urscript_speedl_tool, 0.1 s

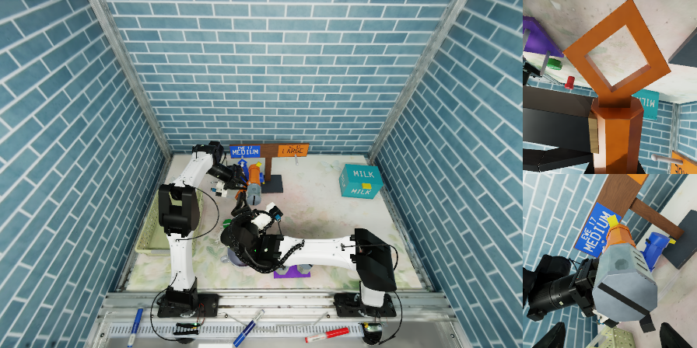R -37 640 391, -4 17 98, 52 85 -13, 72. L -53 705 527, 80 59 -9, -1 17 99, 23. Camera 883, 1 77 64, 100 -1 0

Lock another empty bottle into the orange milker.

speedl(in_tool([0.128, -0.056, -0.013, 0.00, 0.02, 0.05]), a=5) # right
rq_move(60) # right
speedl(in_tool([-0.011, 0.008, 0.004, -0.18, 0.30, 0.27]), a=5) # left
rq_move(255) # left
